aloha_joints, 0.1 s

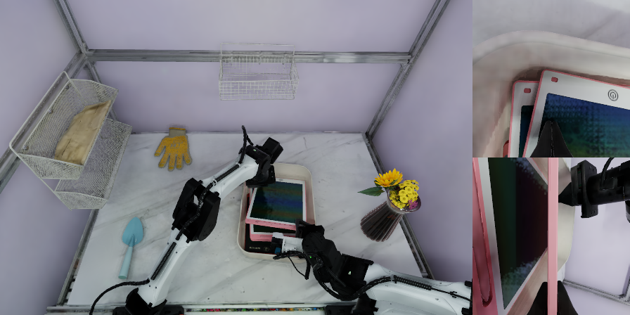R joints 55 55 16 8 41 -65, 241 -142 126, 90 16 -41, 41 1 91, 5. L joints -40 143 129 -57 -5 -41, 442 -43 56, 30 -14 -94, 2 -99 15, 0. Camera -126 65 895, 63 -1 -77, -1 -100 1
[-0.694, 2.490, 2.249, -1.001, -0.092, -0.719, 0.00, 0.961, 0.968, 0.288, 0.135, 0.711, -1.127, 0.06]

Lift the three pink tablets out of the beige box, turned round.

[-0.683, 2.471, 2.248, -0.939, -0.084, -0.691, 0.00, 0.882, 0.907, 0.259, 0.143, 0.581, -1.178, 0.00]
